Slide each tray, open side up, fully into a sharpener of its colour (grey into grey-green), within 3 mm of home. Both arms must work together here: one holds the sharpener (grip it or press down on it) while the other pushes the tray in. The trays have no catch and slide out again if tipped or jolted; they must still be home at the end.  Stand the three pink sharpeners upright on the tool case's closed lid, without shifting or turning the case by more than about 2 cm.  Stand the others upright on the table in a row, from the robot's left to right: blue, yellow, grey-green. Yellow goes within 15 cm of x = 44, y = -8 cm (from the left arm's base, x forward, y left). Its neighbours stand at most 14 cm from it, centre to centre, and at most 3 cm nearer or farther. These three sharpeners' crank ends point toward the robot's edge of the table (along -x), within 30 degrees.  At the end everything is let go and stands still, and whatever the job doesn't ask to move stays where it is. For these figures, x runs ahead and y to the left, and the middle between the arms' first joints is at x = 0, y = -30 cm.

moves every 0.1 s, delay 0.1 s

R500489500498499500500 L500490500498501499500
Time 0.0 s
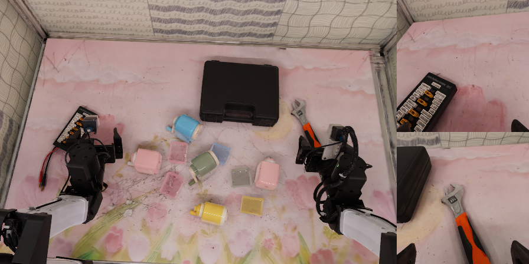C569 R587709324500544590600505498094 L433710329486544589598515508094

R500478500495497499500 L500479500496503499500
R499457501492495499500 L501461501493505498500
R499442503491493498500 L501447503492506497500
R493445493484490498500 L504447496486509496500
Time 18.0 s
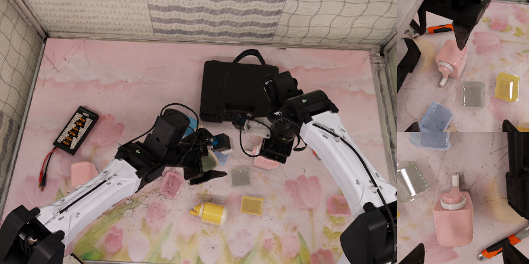C569 R551694315495600507532495595077 L519691303580559510512500401077

R516476481496525503500 L507502504501503499500
R516476483498528504500 L514504507501506499500
R514478485499529504500 L526507512501511497500
R513480486499529505500 L537504516502515495500
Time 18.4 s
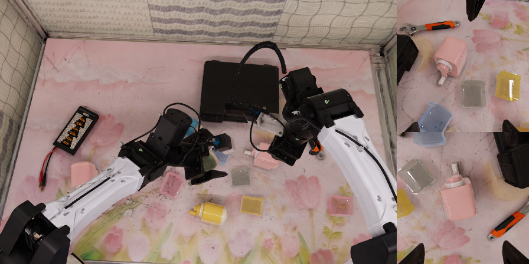C569 R556684311492599509553496585077 L521695304579561507510498400077

R512483486499529504500 L543501517503519493500
R512485487498528504500 L544500515503520492500
R509492489498522503500 L533498510503517493500
R510493490498523503500 L532499508502517493500
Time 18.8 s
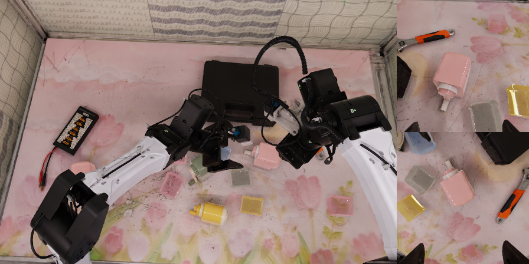C569 R560677307490599514573497569077 L535699310582557495494499400077

R511491490499524503500 L533501508501518493500
R512489489500527503500 L535501510501518493500
R514489488501529503500 L531504506500517495500
R515491489501530502500 L521503500499514496500
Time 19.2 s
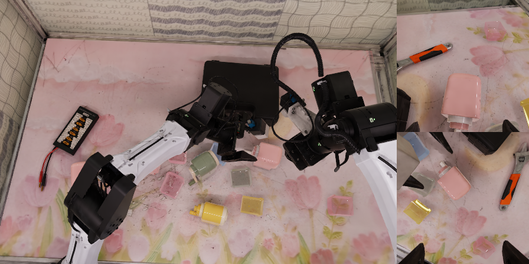C569 R563671304490598519586499551077 L545701315583553483480501402077

R516493490501531501500 L515500498499511497500
R517496492501531500500 L507497495499508497500
R518498492502531500500 L504496496499506498500
R519500493502531500500 L502496496499504498500
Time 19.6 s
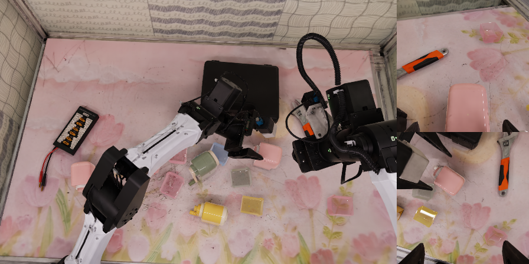C569 R566666300492597525597501526077 L548702315582552477473500404077

R519501493503532499500 L503496497500504498500
R519502495504532499500 L503497498500503498500
R519504496504532498500 L503497498500503497500
R519505497505532498500 L503497499500502498500
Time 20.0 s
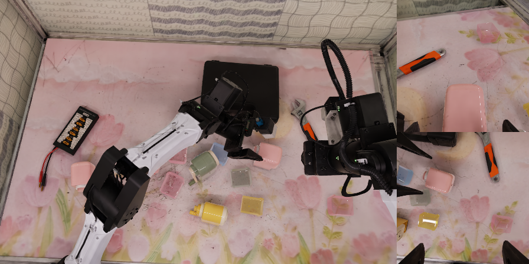C569 R571665296499596529600502498077 L548701315582552476472500404077

R519506499505532497500 L502499499
R519509499506532497500
R518510500507532496500
R518514499507531495500
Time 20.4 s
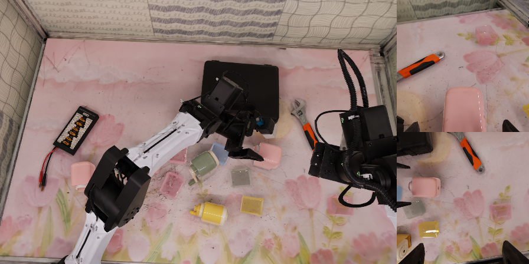C569 R575665293507595531596501474077 L549701314582551475471500404077

R518515500508532495500
R519518501508532495500
R520519501508532494500
R520522501508532494500
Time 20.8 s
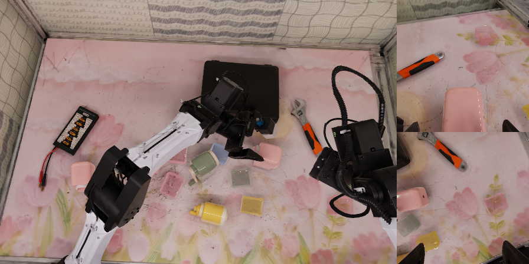C569 R580671289520593530584500445077 L549701314582551475470500404077

R519525500508532493500
R519528500508531493500
R520530500508531492500
R520532500509531491500
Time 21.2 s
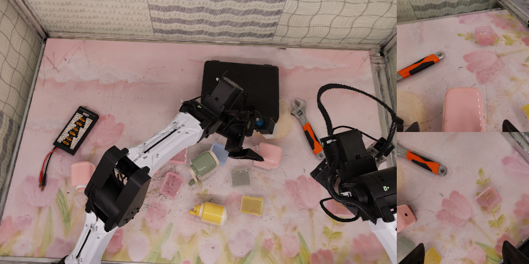C569 R584679285531592524565498424077 L549701314582551475470500404077

R520534499509531491500
R520536498508531490500
R520537498508531490500
R520539498506531489500
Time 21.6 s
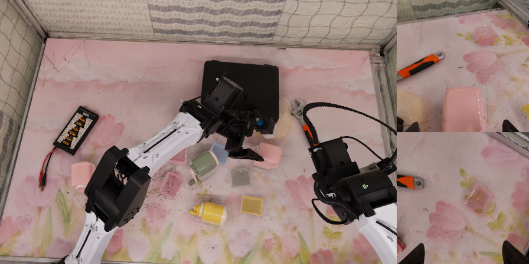C569 R589690282542589517541498409077 L549701314582551475470500404077

R520538497506530489500
R517527500506522491500
R516523499505520491500
R516520499505518491500
